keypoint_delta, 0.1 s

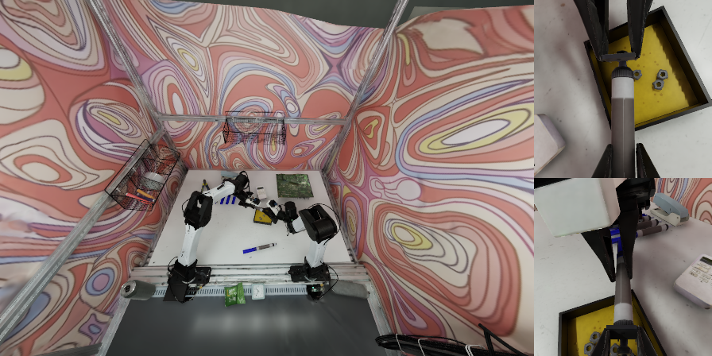R 16 852 467, -83 32 45, 48 2 88, 24. L -63 864 507, 58 81 -12, -45 19 -87, 18. Camera 921, 2 75 66, 100 -3 0

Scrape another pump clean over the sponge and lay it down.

R501502498510500521487500479 L500500500508497516492504484
